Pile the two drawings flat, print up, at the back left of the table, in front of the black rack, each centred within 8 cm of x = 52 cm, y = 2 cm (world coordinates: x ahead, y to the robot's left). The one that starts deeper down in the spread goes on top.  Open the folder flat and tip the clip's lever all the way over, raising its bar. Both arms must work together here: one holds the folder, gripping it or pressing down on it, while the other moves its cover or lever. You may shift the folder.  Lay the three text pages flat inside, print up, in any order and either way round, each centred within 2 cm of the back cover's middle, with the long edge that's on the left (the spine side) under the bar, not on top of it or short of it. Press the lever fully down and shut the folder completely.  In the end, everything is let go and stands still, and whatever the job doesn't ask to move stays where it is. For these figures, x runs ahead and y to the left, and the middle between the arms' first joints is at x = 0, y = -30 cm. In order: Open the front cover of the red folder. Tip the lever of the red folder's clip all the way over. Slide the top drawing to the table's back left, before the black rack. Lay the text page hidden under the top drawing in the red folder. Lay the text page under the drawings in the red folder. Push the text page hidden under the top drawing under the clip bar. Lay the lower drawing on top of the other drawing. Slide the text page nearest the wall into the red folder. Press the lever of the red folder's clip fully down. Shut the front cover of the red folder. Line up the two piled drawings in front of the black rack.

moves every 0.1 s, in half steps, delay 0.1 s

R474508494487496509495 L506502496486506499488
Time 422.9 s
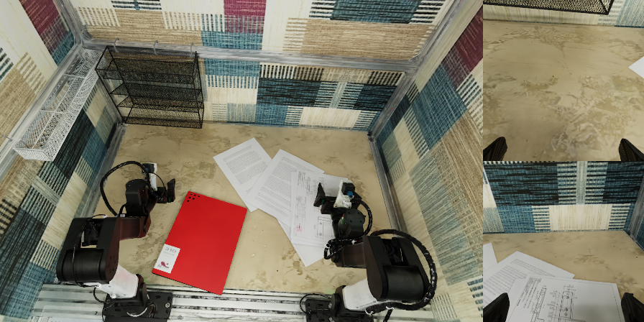C556 R586707371505510599600503495094 L433723383513545589599492490095

R447516488473492518495 L511504491472512498488
R429518483464488525491 L519500489462518499482
R427524485458490529494 L519494487460520499488
R433544483448492530492 L520506477454522499482
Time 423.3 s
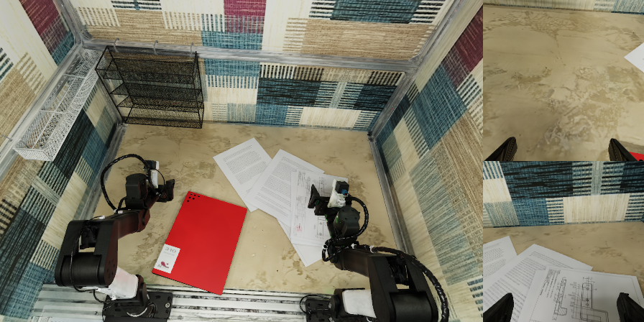C556 R577707369496519598599510502085 L435723383518555582598489486075

R432558477442492530494 L520520467450522500488
R432556473442492530491 L519522461446522500482
R430548473444492530494 L519522461446522500488
R428542473448492530492 L519526461444524500482
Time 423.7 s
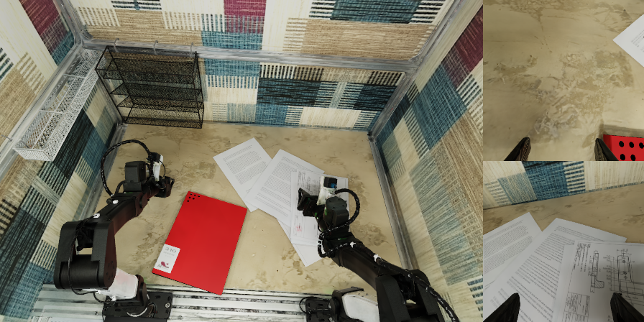C556 R563713367484543589596526504074 L438722382526571565596484478049

R426536471448492530494 L521532456442524498488
R424538469448490530491 L521532450442524498482
R422538469446490532494 L523526450442524498488
R420538468446490532492 L522522448442524498482
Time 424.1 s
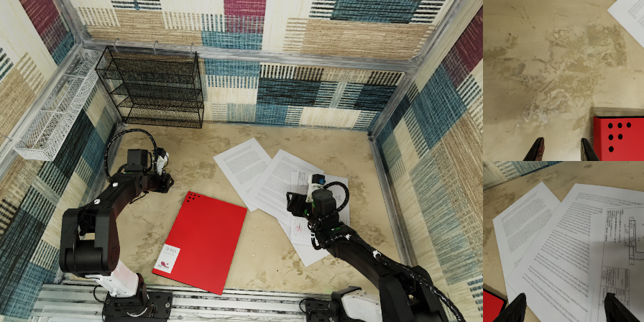C556 R552716365474557578592538503064 L440724380531583546594479474028

R418534468448488532494 L523520450442524498488
R416530468448488532491 L520522446442524496481
R416528468450486532494 L522522444442526496487
R416526468450486532492 L526542444454520495500
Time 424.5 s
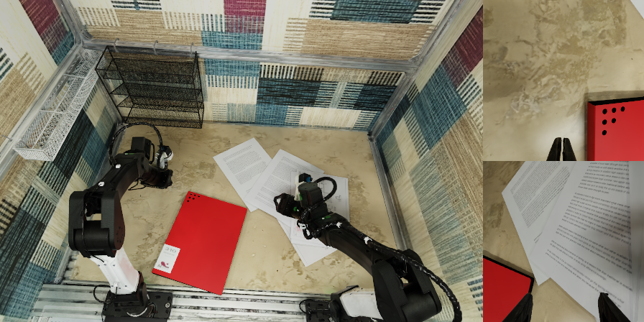C556 R538721361459570558585553496052 L442726379535591520591471471000

R414524468450486534494 L528560444466514496500
R413522466450486534491 L524552448478510496500
R411518466450486534494 L517534459484508497500
R413520466450484534492 L510516475490504497500
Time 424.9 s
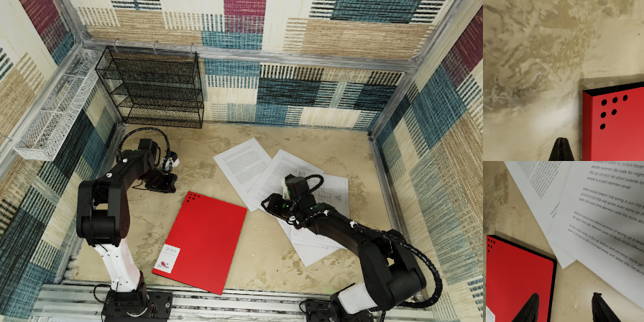C556 R527725358447574541578562489043 L445731375536593509590468470000

R420522468450484532494 L509510481492504497500
R444516472464488525500 L507510479492504497500
R464524476475492516500 L509510479490504497500
R477526482487496509500 L507510479490504499500
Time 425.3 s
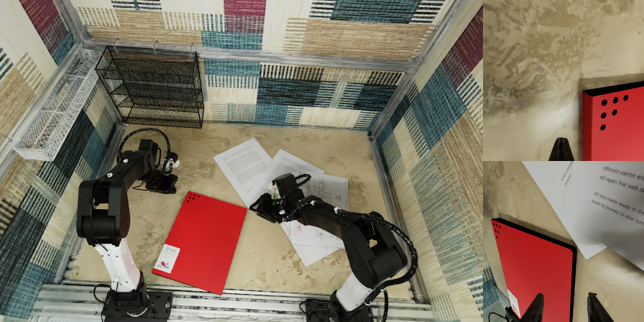C556 R517729356436573523570568480036 L445732374537593509589467469000

R481534489492496507500 L505510480490502499500
R483536491494496504500 L503506486494502498500
R489532489494496504500 L501502490
R491526489496498504500 L500500496
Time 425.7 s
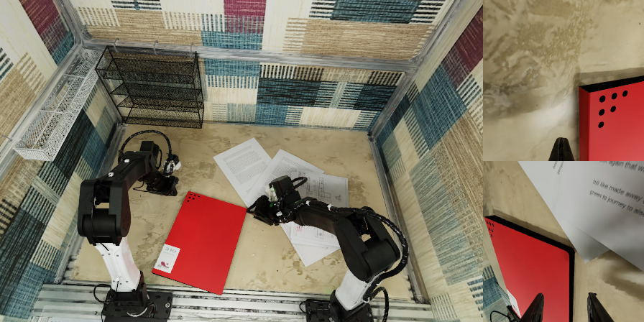C556 R515734355434573520569569478036 L446733372538592505589465469000

R493522488
R493522488
R495524490
R495526490
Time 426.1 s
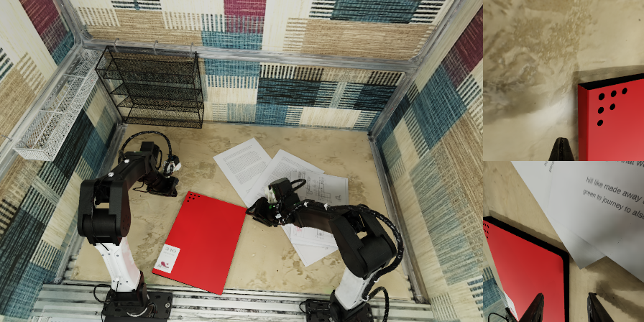C556 R514737355434572521568570478036 L446733372538592505588465469000

R497524488496496502500
R497518488496496502500
R497512488496496502500
R499512486494496500500
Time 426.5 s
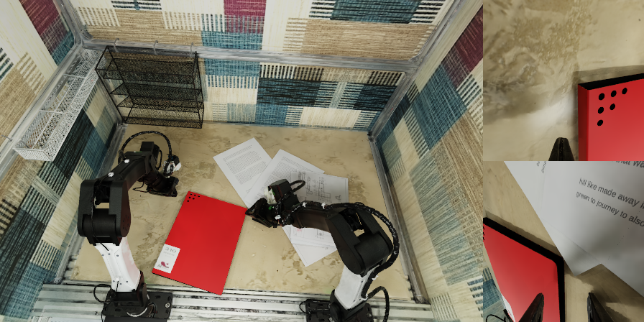C556 R514738356433571522568570479036 L446733372538592505588465469000

R499512486494496500500
R499512486494496500500
R499512486494496500500
R501512488
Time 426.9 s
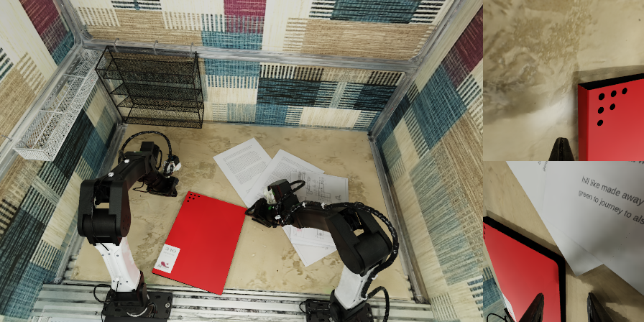C556 R514738355433571521568571479036 L446733372538592505588465469000

R503512490
R503512490
R505510492
R505510492
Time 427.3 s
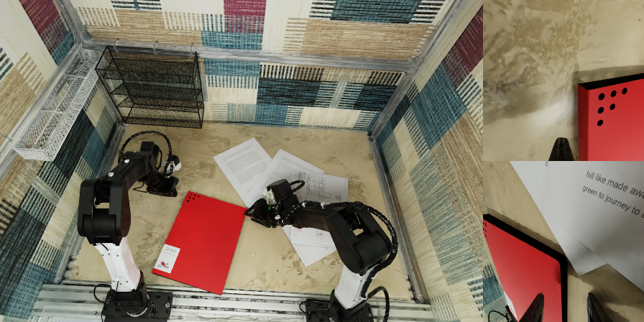C556 R513738355431570520567571479036 L446733372538592505588465469000

R505510492
R505510492
R505510492
R505510492
R505510492
R506510494
R506510494
R506510494
R506508494
R504508496
R504508496
R504508496
R504506496
R504508496
R504506496
R504508496
R504508496
R504506496
R504506496
R500500500498498498500 L520518497
R496494506498496498500 L541536491
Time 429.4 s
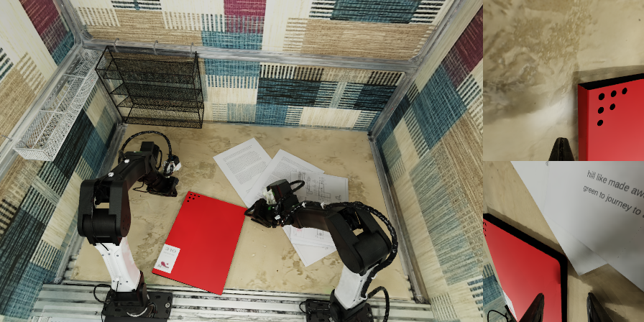C556 R513738355431570520567571480036 L446733372538592505588465469000

R485494509 L545548489
R475494512 L539550487
R469494512 L518536499
R465490512 L504526502
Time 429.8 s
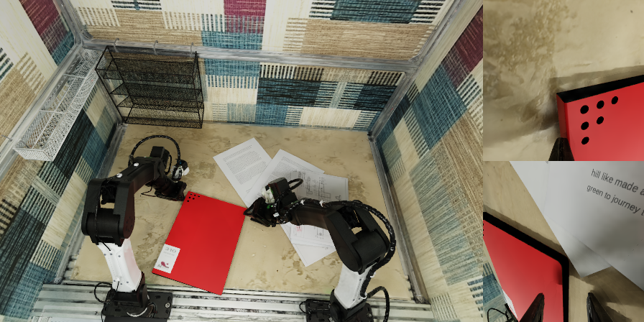C556 R512738355432571516568570480035 L453738370539592504587465466000

R500500500500500500500 L500500500500500500500
R500500500 L500500500
R506502500
hold
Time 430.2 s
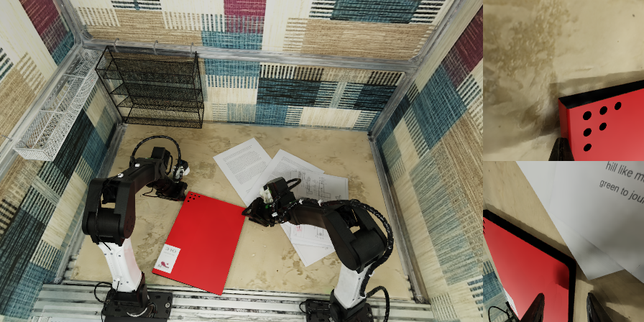C556 R511738355431571516568571480035 L453738370539592505588465467000

R504500502
R504500502
R504500500
R504500502
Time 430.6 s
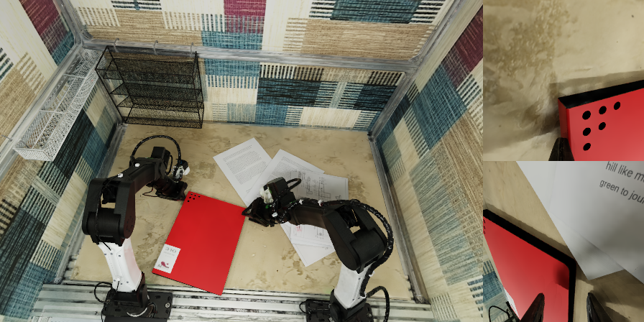C556 R511738355431570516568571480035 L453738371539592505588465467000

R504500500
R504500500
R504498500
R500496498504504498500
R500494498504506498500
R500492500504506498500
R500494500502506496500
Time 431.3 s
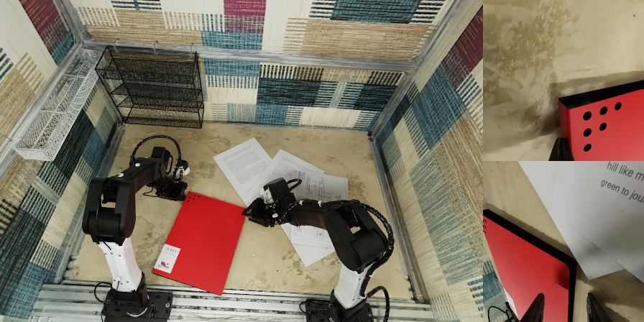C556 R511738355431570517567571481035 L453738370539592504588465467000

R500494500
R500494500
R500492498
R500492498
R500492498
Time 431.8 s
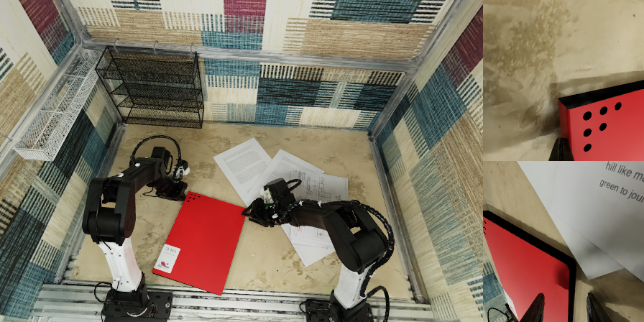C556 R511738355431571518568571480035 L453738370539592504588465467000

R500494500
R500494500
R500494498
R500494498
R500494498
R500492498
R500492500
R500492498 L500504500
R500494498 L498514498498498502500
R500492500 L498518496
R500494500 L496516498
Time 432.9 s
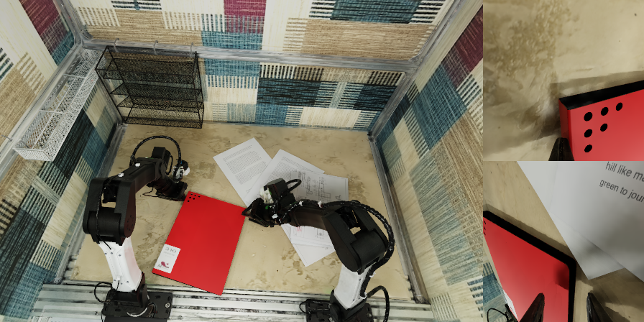C556 R511738355431571518568571480035 L453739370539592504588465467000

R500494498 L496510498
R500494498 L496508496
R500492498 L498508494
R500494498 L498508494
R500494500 L498508494
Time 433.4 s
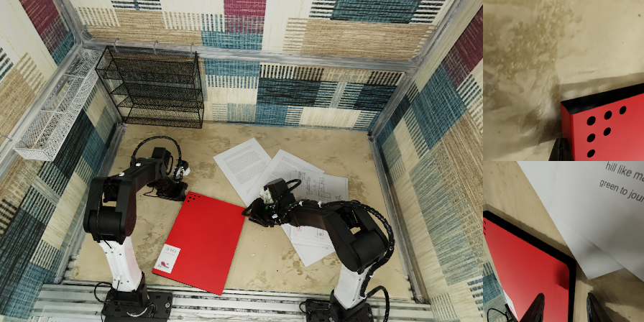C556 R511738355431571518568571480035 L453739371539592504588465467000

R500494500 L496508494
R500492500 L496506494
R500494498 L498502496
R500492498
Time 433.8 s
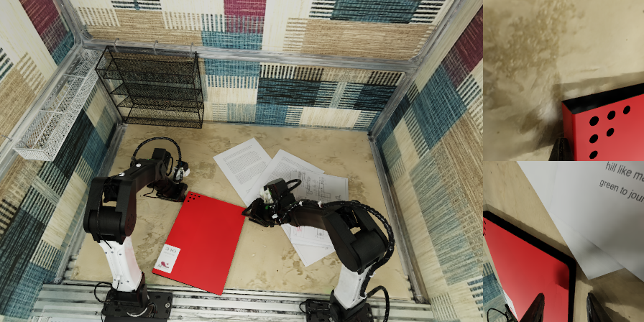C556 R511738355431571518568571480035 L453740370538592504588465467000

R500492498
R500494500
R500492500
R500494498
R500492500
R498490500
R494490500
R488490503
R488490503
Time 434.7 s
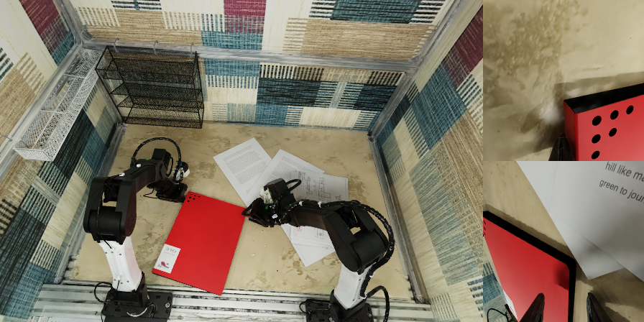C556 R511738355432571518568571480035 L453741370538593504588465468000

R490490503
R492490503
R492490505
R492490503
R492490503
R492490505
R492490505
R492490503
R492490505
R492490503
R492490505
R492490503
R496484502
R500480502
R500480502
R500480502
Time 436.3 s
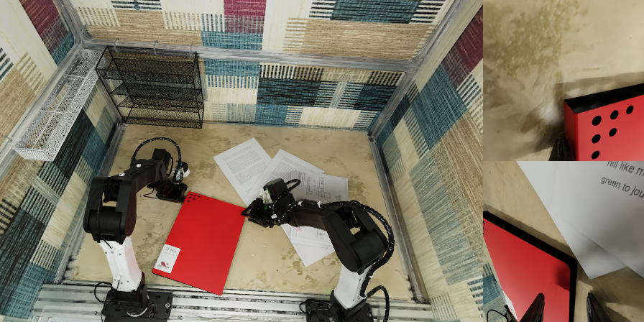C556 R511738355432571518568570479035 L453741370538593504588465468000

R498484502
R496486502
R494490506
R492494507
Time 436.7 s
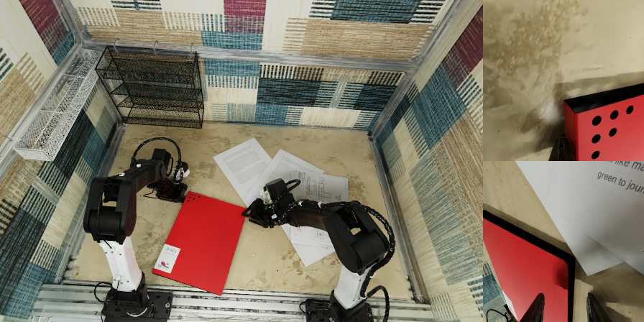C556 R511738354433572517569570479035 L453741370538593504588466468000

R492494507
R494492506
R494492506
R494494506
R494494506
R494492506
R494494506
R494494506
R494494506
R494494506
R494494506
R494494506
R494494506
R493490509
R491486511
R487486513
R481486513
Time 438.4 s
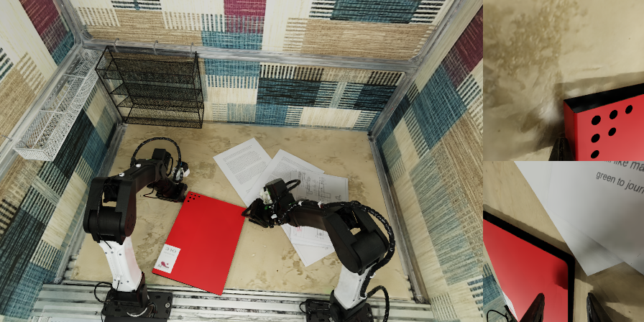C556 R511738354433572517569569478035 L453740370538593504588466468000

R483486513
R485488513
R487488515504500506500
R487486515504500506500
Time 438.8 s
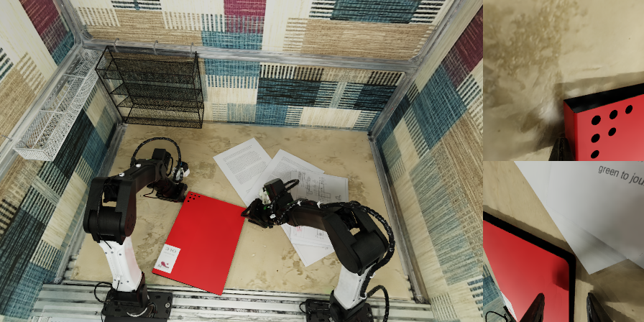C556 R510738354434573517570568477035 L453740370538593504588466468000

R487488515504500506500
R487486515506500506500
R487488515506500506500
R489488513506500506500
R491488513506500504500
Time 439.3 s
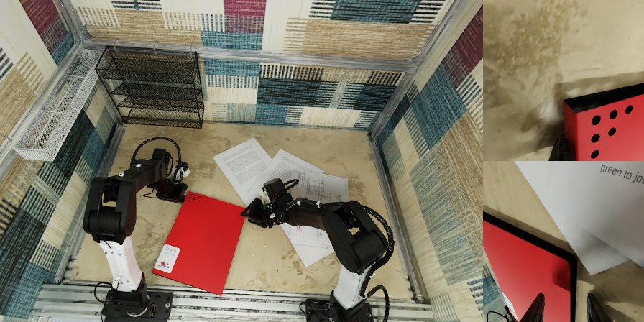C556 R510738354434573516569568477035 L453740370538593504588466468000

R493488513506500504500
R495488512506500504500
R495488512506500504500
R497488510506500502500
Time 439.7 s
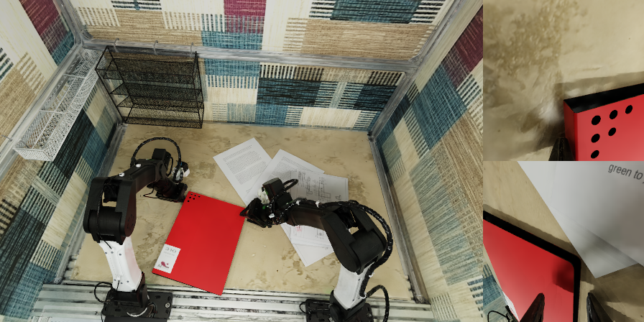C556 R509738354433573516569569477035 L453740370538593504588466468000

R497488510506500502500
R497490510
R497490508
R497490508
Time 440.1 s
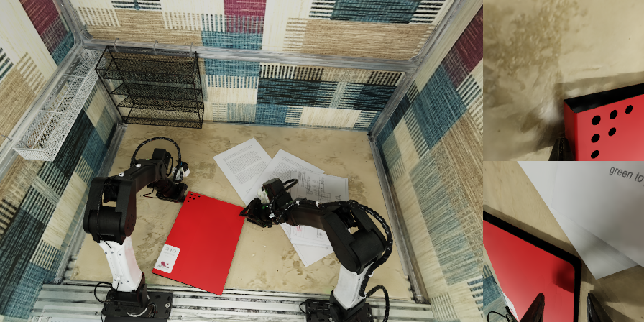C556 R509738355433573517569569477035 L453740370538593504588466468000

R496490506
R496490506
R498492504
R498494502
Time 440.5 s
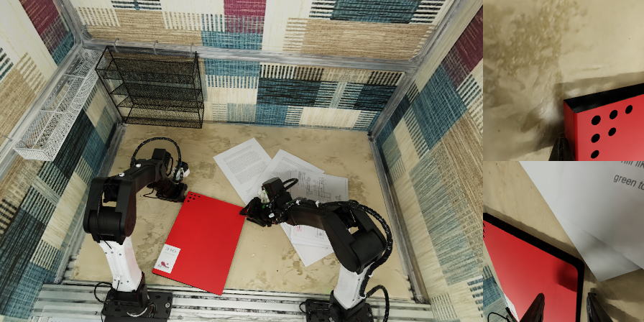C556 R509738355433572518569569478035 L453740370538593504588466468000

R500496500
R500496500
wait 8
R496498498
R494500496
R488498499
R480498501
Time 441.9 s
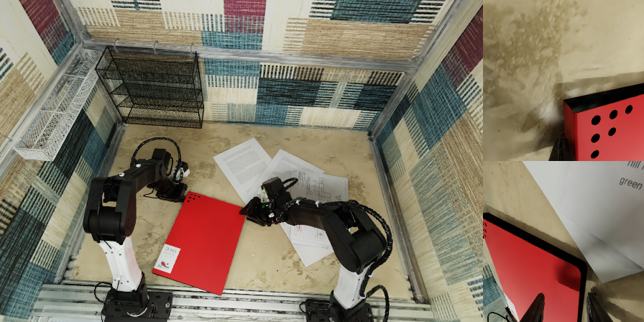C556 R508738355433572518569569479035 L453740370538593504588466468000

R476492506
R477486510
R481478509499504510500
R482470505499504518500
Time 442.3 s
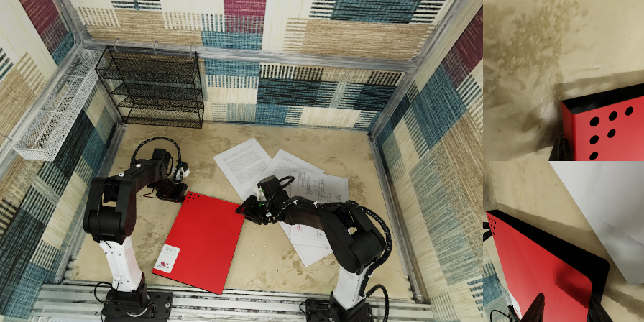C556 R505735356432571518568571481035 L452741370537593504588466468000

R478448506504504528496
R472424506507502538500
R468404506509502537490
R464394507508500533492
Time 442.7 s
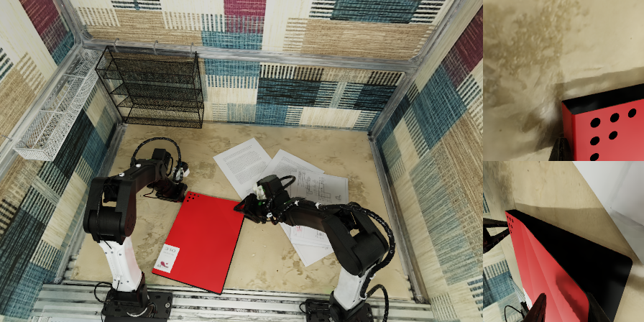C556 R502728357424562521559579482028 L452741370537593504588466468000

R472420506506500526500
R470422508501500518489
R463418511501500514489
R468428508501500510494
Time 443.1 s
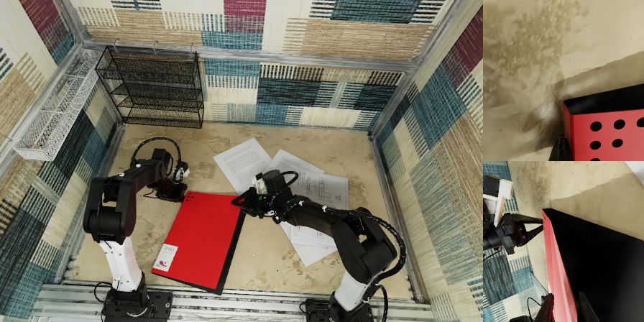C556 R499718358419555522552584484017 L452741370537593504588466468000

R478450504501500508494 L492478503
R490480499496502504494 L486458505
R498498496494502500500 L479446510
L483450515
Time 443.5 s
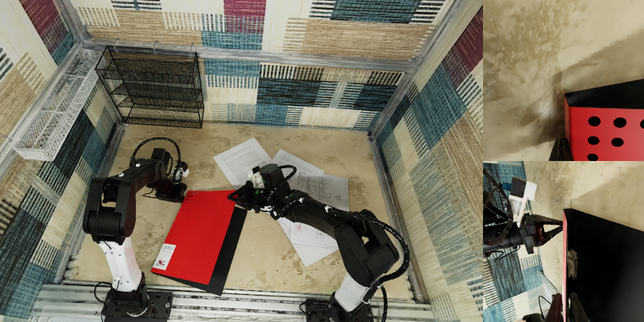C556 R496711359417551523549586485007 L452737369538593502588465469000

R498498498496502500493 L479458514
R498498498498502500493 L478466508
L478468508
L479468510
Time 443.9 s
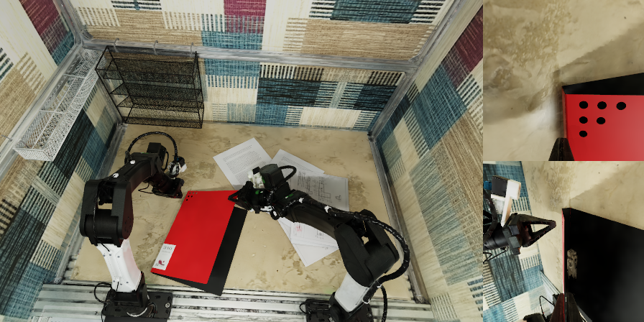C556 R496711359418552523549586484002 L451733370539592503588464469000

L481470511
R502498502 L483472511
L483472511
L483472513
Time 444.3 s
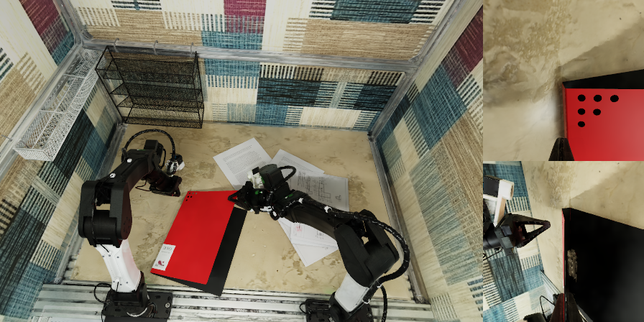C556 R496711359418552523549586484002 L449729371539592502588464469000

L483476513
L485480513
L487486511
L489488511
